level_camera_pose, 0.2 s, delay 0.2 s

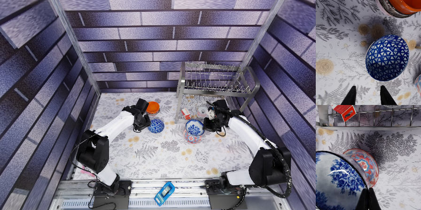R 284 742 425, -27 93 25, 95 30 -8, 4. L -82 760 455, 21 94 26, 91 -29 30, 35. Camera 884, 0 77 64, 100 1 0
R571685356473593525595530492004 L480690364521594526591471530035

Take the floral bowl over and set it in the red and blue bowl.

R570687355471593522594532491000 L479691364520594526591472530036
